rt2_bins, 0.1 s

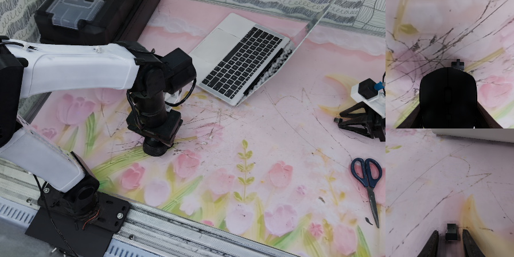R 397 -213 15, 2 82 -57, 100 -3 -2, 33. L 190 200 47, 0 1 -100, -8 -100 -1, 57. Camera -135 -19 699, 49 20 -85, 33 -94 -3

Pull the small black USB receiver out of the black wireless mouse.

0 128 127 130 128 128 128 160 132 128 127 127 127 128 132
